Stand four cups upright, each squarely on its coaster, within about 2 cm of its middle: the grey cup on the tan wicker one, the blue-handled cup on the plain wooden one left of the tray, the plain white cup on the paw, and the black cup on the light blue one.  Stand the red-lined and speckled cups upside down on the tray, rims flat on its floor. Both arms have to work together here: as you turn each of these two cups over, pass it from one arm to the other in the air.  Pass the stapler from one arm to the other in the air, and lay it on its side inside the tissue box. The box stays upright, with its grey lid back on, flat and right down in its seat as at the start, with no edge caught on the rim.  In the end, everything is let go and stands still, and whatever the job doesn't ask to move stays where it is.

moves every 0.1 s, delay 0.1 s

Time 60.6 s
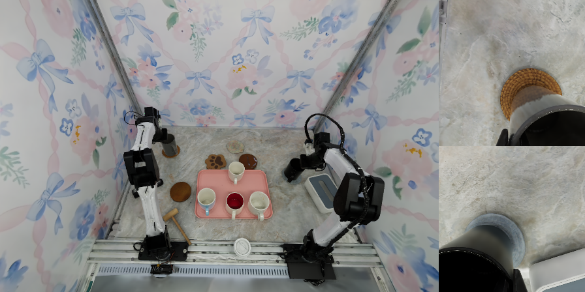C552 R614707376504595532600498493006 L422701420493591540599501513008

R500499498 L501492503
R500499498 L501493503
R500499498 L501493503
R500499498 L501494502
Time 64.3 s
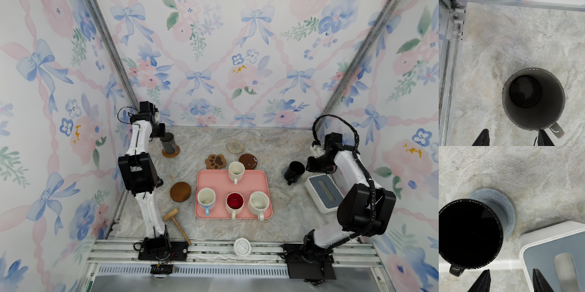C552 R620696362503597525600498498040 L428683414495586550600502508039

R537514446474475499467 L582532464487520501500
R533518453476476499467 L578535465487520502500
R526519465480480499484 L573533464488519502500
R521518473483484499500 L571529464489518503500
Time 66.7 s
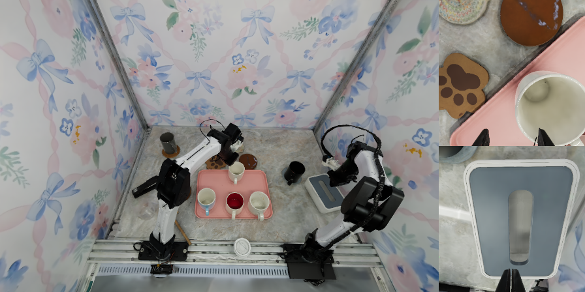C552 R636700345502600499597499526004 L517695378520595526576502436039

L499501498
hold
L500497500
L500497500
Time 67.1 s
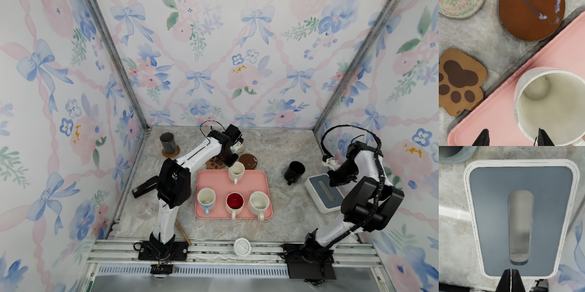C552 R636700345502600499597499526004 L517696377519595525576502436039

L500497501
L500497501
L500497501
L500497501
L500497501
L500497501
L500497501
L500497501
L500497501
L500497501
L501498501
R506512507503500498500 L505504505502500499500
R512523514505499497500 L510511509504499497500
R512534512504499498500 L510519509503499498500
R509540507 L510525508
R504536502500499500500 L509523507500500500500
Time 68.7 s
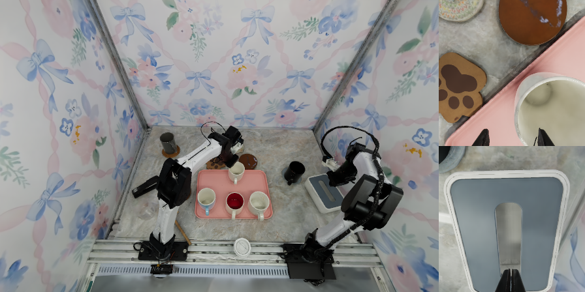C552 R640708348504600502597496524004 L518699378521594527576502435039

R501530500500498500500 L508524506
R498524498499498501500 L506527504
R497521495 L505529502496500502500
R496515494498499502500 L503527500496500502500
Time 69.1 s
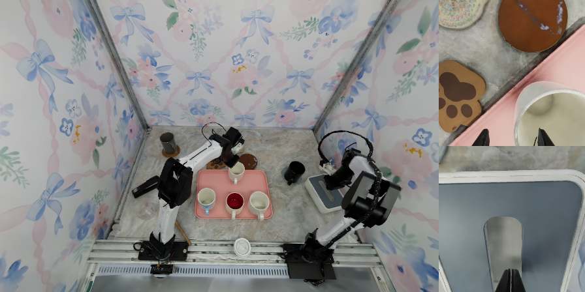C552 R640715348503600501597496525004 L520702380522593528576502435039

R496510494497499502500 L502523499496500502500
R496506495498499502500 L502519499497500502481
R496505496 L502517499497500502481
R496505496 L502517500497499502483
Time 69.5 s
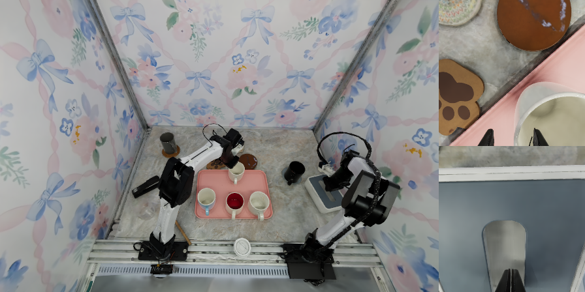C552 R640717347503600501597497525004 L520703380521594528576502435026

R496505496 L502517500497500502493
R496505496498499501507 L502518500497500502494
R497505496498499501507 L502515499497500502500
R497504496499499501519 L502509500498500501486
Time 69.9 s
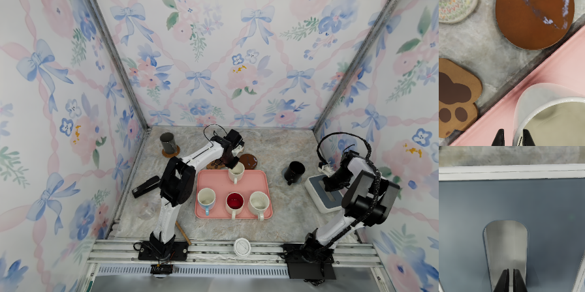C552 R639717347502600500597498525010 L520707380520595526576501435013

R498503498499499501516 L501505500499499501487
R499501499500499500509 L500505500499499501494
R499501499500499500506 L500505501499499501494
R499501499500499500506 L498506498498499501494
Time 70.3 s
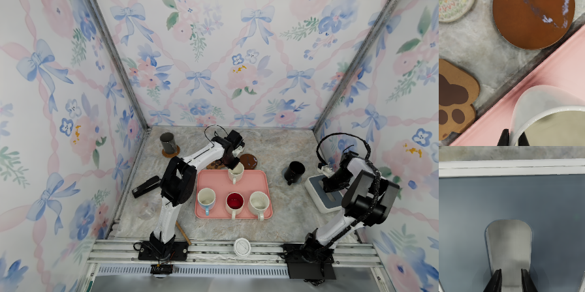C552 R639718346502600499597498525019 L520707380520595526576501435006

R499501499500499500506 L496507495497500502494
R498496498499499500506 L494497492495500503494
R498490497499499501506 L492487489494500504494
R498480497499499501506 L485473499496497503494
R498469497499499501506 L479460508498494501494
R483467490500501500506 L468460528502489498494
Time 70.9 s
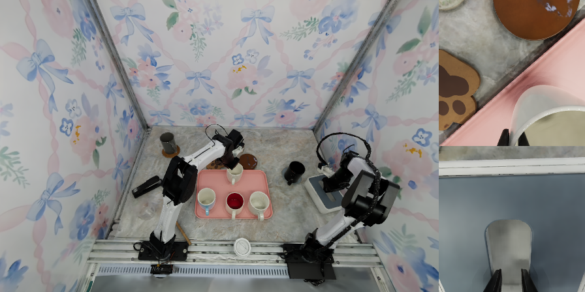C552 R639717346501600498597499525019 L518706378515597521577502436006

R469470482501502499506 L456467544505484496494
R450479470501503499506 L446481548505482497494
R437487465501503499506 L445491545503482498494
R436495465501504499506 L457495538504487497494
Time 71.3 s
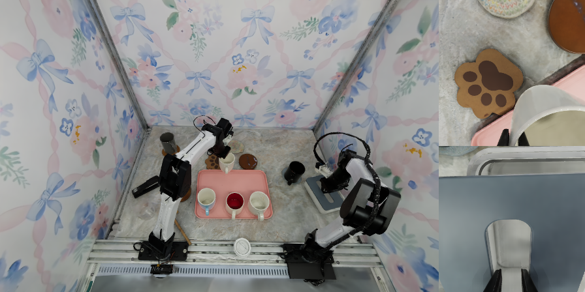C552 R626710339501600499596499527019 L502700393511596526587503451006

R439498469503505499506 L468493535505491496494
R452508481506505499506 L479494526505495496494
R462517491508505498506 L486496521505497496494
R479529502508506498506 L495492514506500496494
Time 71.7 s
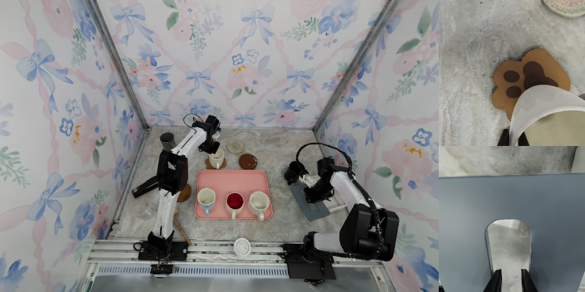C552 R608713330501600499596499530019 L493705400508597525591503460006

R490536509508505498506 L501488510506501496494
R498533511507505498506 L503486507505502496494
R501530509505503499506 L503486506505502496494
R501522507503503499506 L503486505504502497494
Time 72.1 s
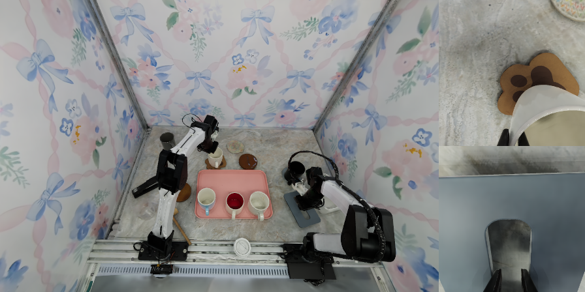C552 R604725327501600499596499527019 L491706402508596526592503461006

R501517504502502499506 L503486505504501496494
R501509503502502499506 L502487505504501497494
R501503501501502499506 L501487504504501497494
R500501501501501499487 L500487504504500498494
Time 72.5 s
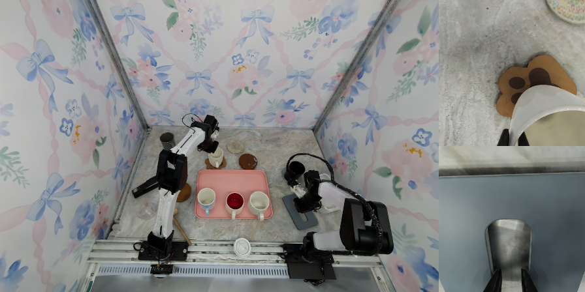C552 R604730326501600498596499527019 L492705402510596527591502460006

R500501501501501499487 L500488502503500498494
R500501501501501499492 L500489501
L500490500
L500491499
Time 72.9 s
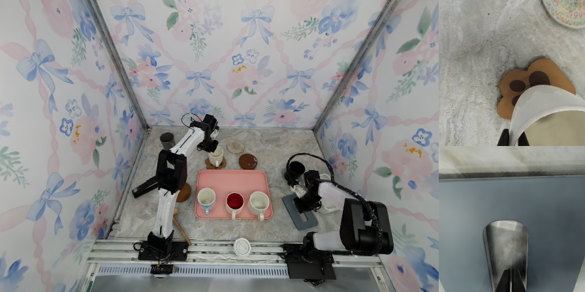C552 R604730327502600499596498527004 L492704403511595529591501460006

R500500500500500500500 L500500500500500500494
L500500500500500500494
L500503500
L500503500
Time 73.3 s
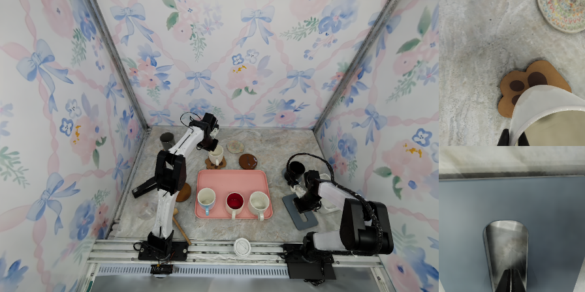C552 R604730327502600499596498527004 L492702403512595530591501460006

R497488490495500501500 L499508503500500500494
R494477479491500503500 L498512506502500499494
R486459486493502509500 L497516505
R479444499498504514500 L497517504500500500494
R466440518502509524500 L498513503
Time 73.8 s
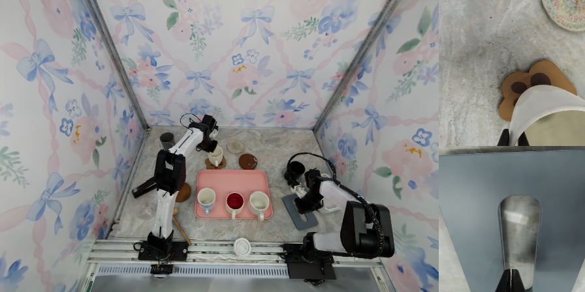C552 R601722325496600494596506526004 L491706403512595530592501460006

R455444527503512533500 L500512503
R449449530502514539540 L500513500499500501494
R448451532501515541540 L500513499
R448449534502515542540 L500513499498500501534
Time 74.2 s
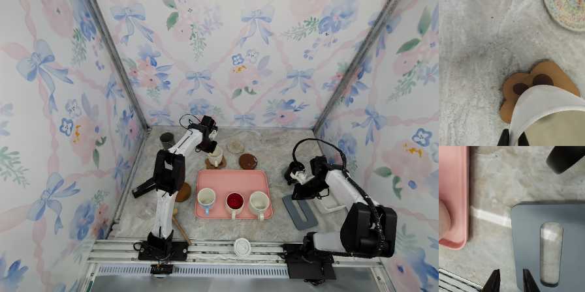C552 R588708336465594502592534518043 L491706404513594531591501460006

R449445538504515542540 L500513499498500501534
R451443541506515543540 L498514496496500502525
R452441545508514543521 L496516492494500503500
R452438548510512542506 L493509485492500504500
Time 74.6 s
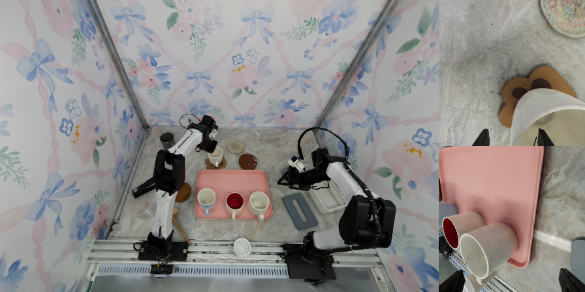C552 R576697346437576512577563508089 L492705405514593533591500459039

R453435549512510542500 L491500479491500505500
R457436543512508538500 L489487478492499505500
R462440536511507534500 L488475480495498504500
R469445525510506529500 L496473472498495503500
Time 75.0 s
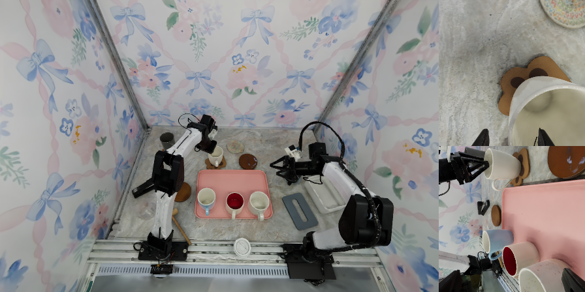C552 R561683359415545527548588505092 L490699401514594531591500459039

R473445520510505526500 L503477460498491503500
R477446516510504523500 L512497441496488504500
R479448514510504521500 L522516429493486504500
R481451512509504520500 L525530422490485505500
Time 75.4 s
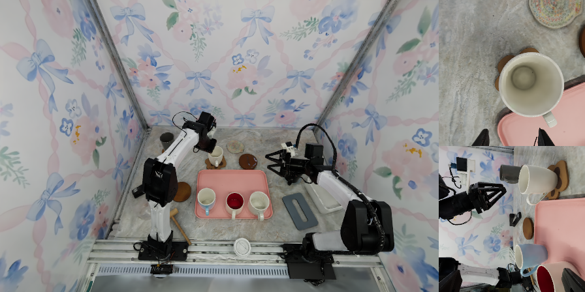C552 R553676364409525533528596503092 L494689386514593535594499465039

R482452510508504520500 L523531425490483506500
R484457509507504518500 L519528428492481506500
R485463510504505517500 L517525428493480507500
R488478510499505513500 L516524429494480507500
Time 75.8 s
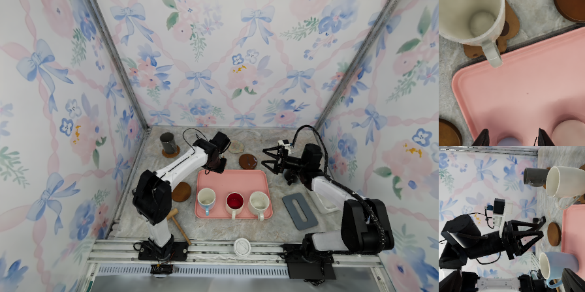C552 R548669365407511534513599503092 L503693364510595529596498473039

R489488509495505510500 L515524431494480508500
R494489508498504507500 L510524438494482508500
R498488507501504505500 L505524445494484509500
R500487506504504503500 L500521458495487509500
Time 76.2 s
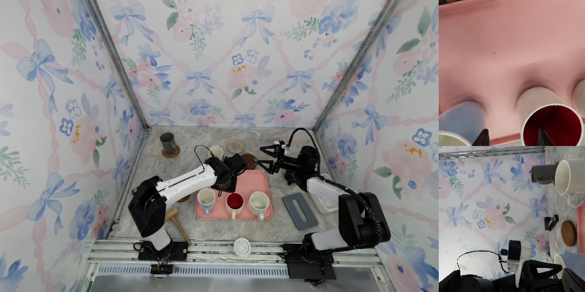C552 R544668367406506535504600494092 L513696340508596526599496484039

R501487505505503502500 L498519468497489510500
R501489504505503502500 L492517481498492510500
R500489504505503501500 L487517490498494511500
R500490503505503501500 L484517496499495511500
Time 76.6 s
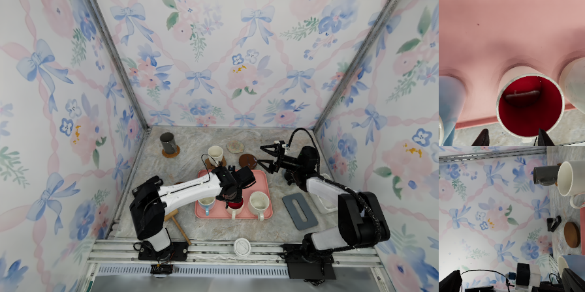C552 R544667367407505536503600495092 L517696333508597525599494490039

R500493502503502501500 L484516497499496511500
R500494501 L484516497499497512500
R500496500 L484516497499498512500
R500498499 L486515497499499511500
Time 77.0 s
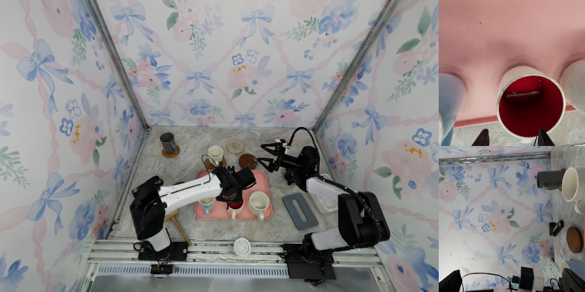C552 R544666368408503538502600498092 L516697333506596526600496493039

R500498499 L490514498498499509500
L494511498498500506500
L498506498
hold
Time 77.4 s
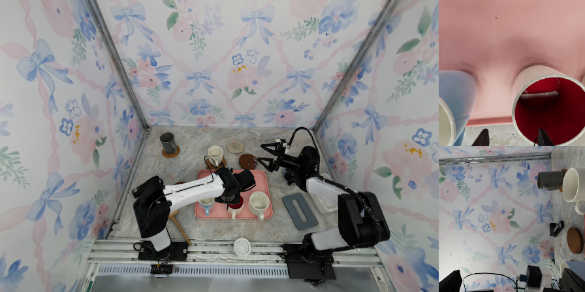C552 R544666368408503538502600498092 L513700333498597524600503494039

hold
hold
hold
hold
hold
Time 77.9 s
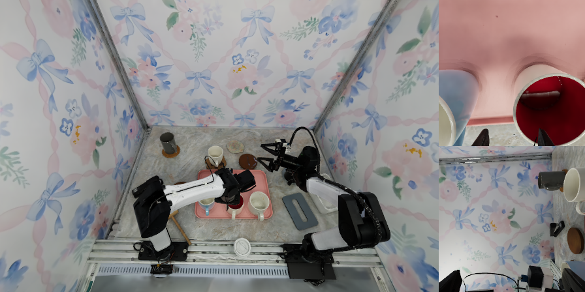C552 R544665368408503538502600498092 L513701332498597524600504494039

hold
L506507503501500497500
L511515505503500495500
L510523506502501495500
L508525507502501496500
L507521508501500497500
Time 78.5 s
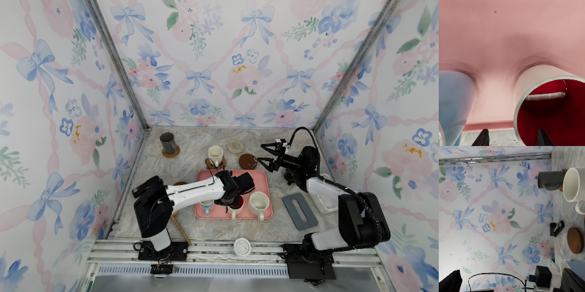C552 R544666368408503538502600498092 L513707332498597524600504494039

L506517507
L505513506501501498500
L503511506
L502508505500500499500
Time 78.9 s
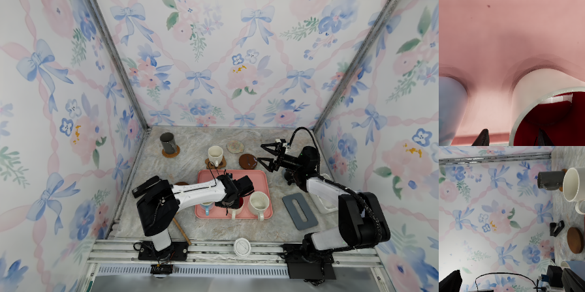C552 R544666368408503538502600498092 L513712332498597524600504493039

L501505505
L500502505500500500480
L500501505500500499480
L500501504500500499483
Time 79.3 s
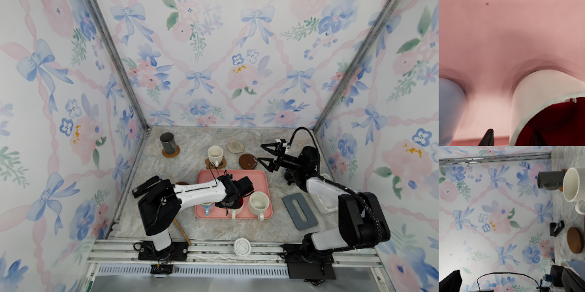C552 R544666368408503538502600498092 L513713333498597525600504493021

L501501504500500499494
L500501504500500499494
L500502503
L500502502500500500486
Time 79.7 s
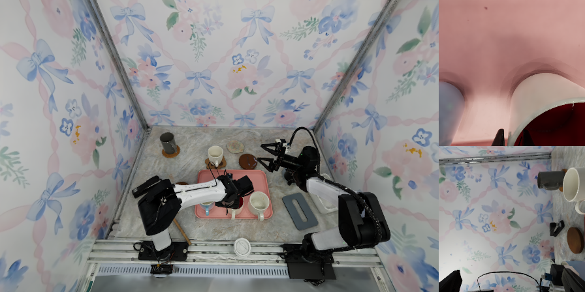C552 R544666368408503538502600498092 L514713333499597525600503493013

L500502500499500500488
L500502499499500501495
L500502499499500500495
L497503497498500502495
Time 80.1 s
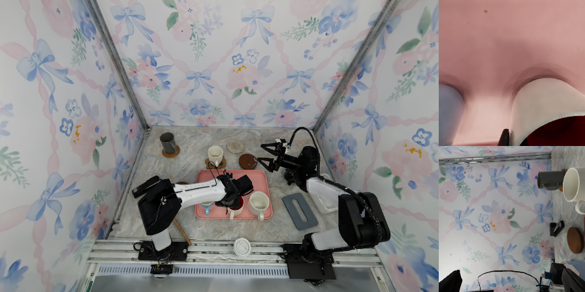C552 R544666368408503538502600498092 L514713334499597525600503493006

L493503495497500503495
L495490494497500502495
L497477493496501501495
L508457503497502487495
L524437518500502471495
L532428532504502455495
L535423540507502445495
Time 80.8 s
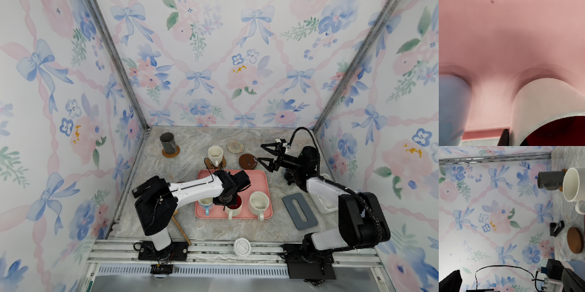C552 R544666368408503538502600498092 L512706335509598516600492495006

L533428540509504443495
L528437535508505445495
L527439532509507446495
L527432533511508444495
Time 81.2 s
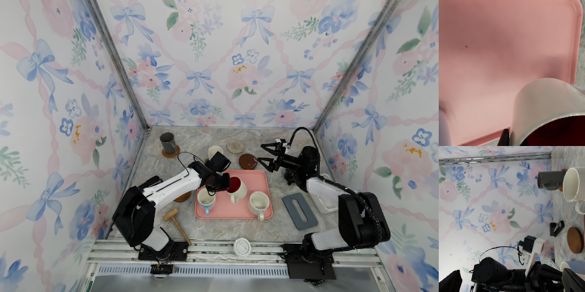C552 R544666368408503538502600498092 L513696346545587519589454502006

L526422535516508443495
L525413536519508442495
R490500493501496500500 L521411532520508443495
R479500486501493500500 L517410528521509445495
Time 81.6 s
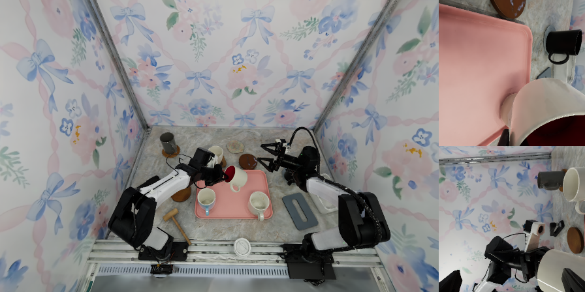C552 R544666368408503538502600498092 L513690357576562522562422506006

R473500482501491500500 L514419522519508451495
R474500483501491500500 L511429517516508457495
R486500490501495500500 L508437511514507464495
R494500496 L505442508513506469495
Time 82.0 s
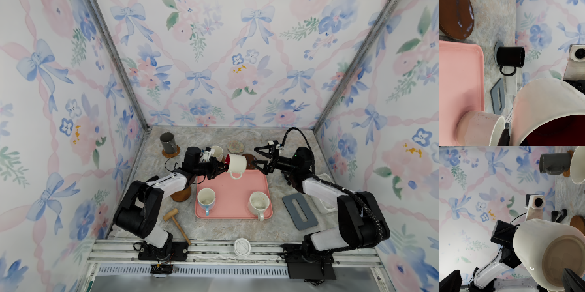C552 R536666363404503529502600498092 L513683365592529526528404507006

L504453506509505476495
L504466504504504481495
L503469500506504486495
L502467498509504490495
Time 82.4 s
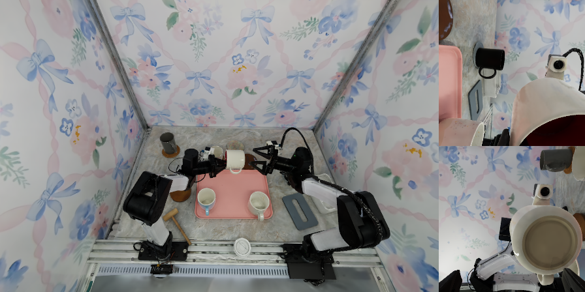C552 R535665362404503528502600498092 L514683369596514525510402516006

L502463497512504492495
L502461498514503493495
L502462498515503493495
L502462498515503493495
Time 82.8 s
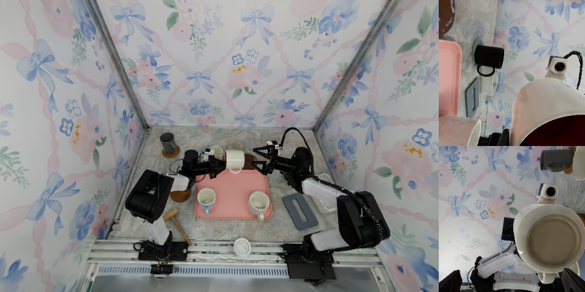C552 R535665362404502528502600499092 L513683369596513524508402518006

L502464498515502494495
L501468499514502495495
L501472500512501496495
L501478501509500497495
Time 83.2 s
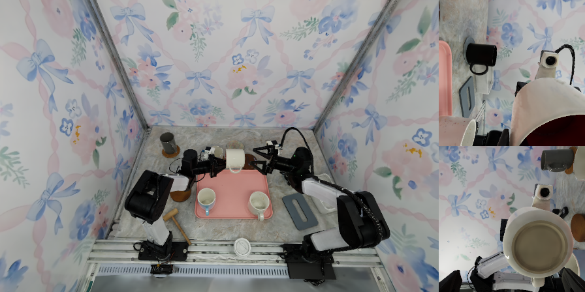C552 R535665362404502528502600499092 L514677368597507522505401510006

L500487502506499498495
L500496502
L500502502
L500504502
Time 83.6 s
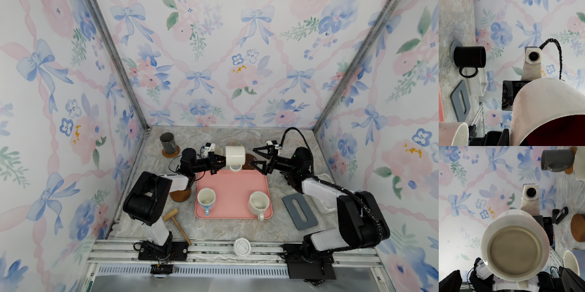C552 R535665362404502528502600499092 L514672368597503523502400504006

L500504502
L500504502
L500504502
L500504502
L500504501
L500504500
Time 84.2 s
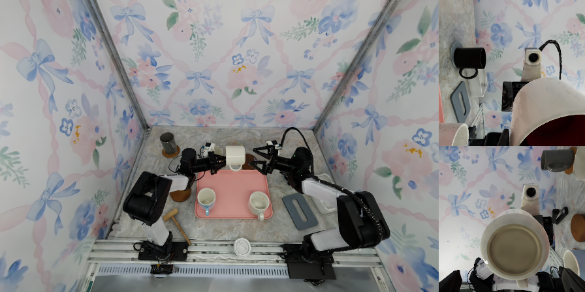C552 R535665362404502528502600499092 L514672368597503524502400504006

L500504500
L500504500
L500504500
L500504500
L500503500
L500503500
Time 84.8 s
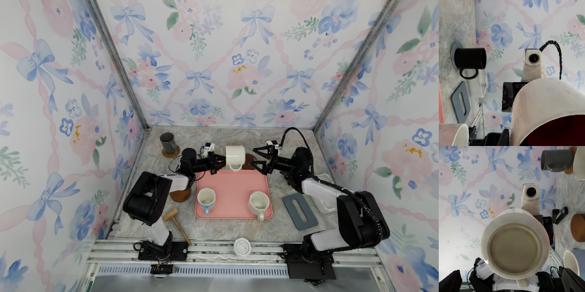C552 R535665362404502528502600499092 L514673368597504524503400504006

L500502500
L500502500
hold
R493503502498499498500
R486506504497498497500
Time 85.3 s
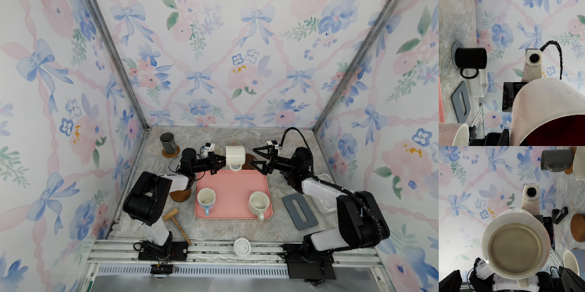C552 R535665362404503528502600499092 L514673368597504524503400505006

R482505505498498497500
R483503506
R485502507
R485500508500502499500
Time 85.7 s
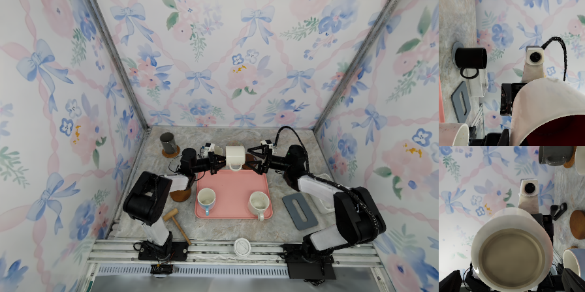C552 R529666362403505524505600498092 L514673368597504524503400505006

R485500509
R485501509
R485500508
R485500507
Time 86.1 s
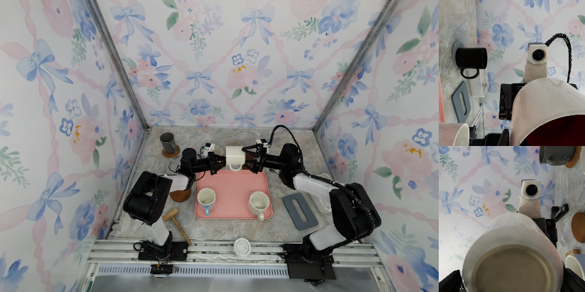C552 R524667364403505524505600498092 L514673368597504524503400505006

R491500506
R496500505500502500500
R500499505
R500499504
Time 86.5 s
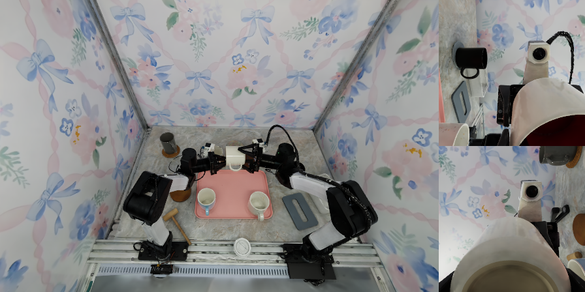C552 R521667364403506524505600498092 L514673368597504524503400505006

R500498504
R500497503
R500498503500501500460
R500498502500500500460
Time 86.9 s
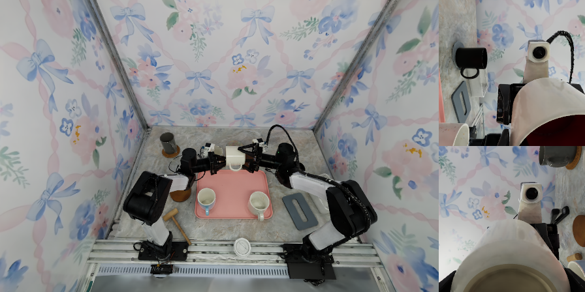C552 R521667365403506525505600498087 L514673368597504524503400505006

R500499501500500500460
R499499501500500500460
R500499501500500500460
hold
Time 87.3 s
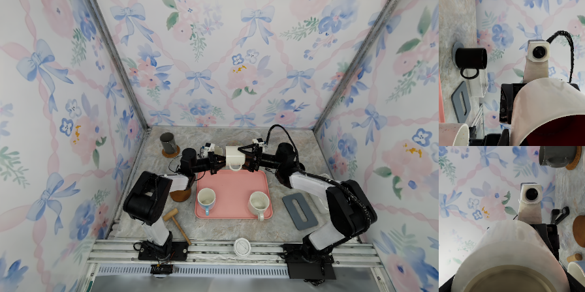C552 R521667365403506525505600498082 L514673369597504524503400505006

hold
hold
L501500499500501500531
L500500499500501500531
